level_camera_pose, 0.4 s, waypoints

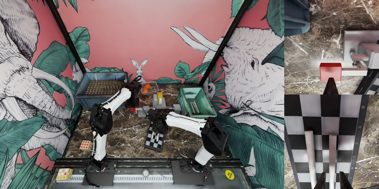R 122 804 324, 3 100 9, 96 -1 -27, 22. L -71 748 496, 0 99 14, 100 0 2, 0. Camera 879, 0 77 64, 100 0 0
R531701331503600509596499473022 L482687374500599514600500502000

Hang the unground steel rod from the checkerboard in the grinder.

R524693334505599513596499471035
